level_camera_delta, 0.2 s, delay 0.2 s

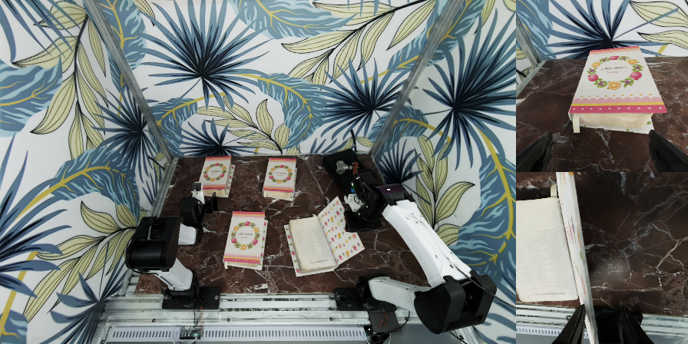R 319 711 330, -3 100 9, 100 2 9, 35. L -263 788 531, -2 32 95, 100 3 1, 93. Camera 879, -2 77 64, 100 3 0

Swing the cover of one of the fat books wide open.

R527535515500490536499 L500500500
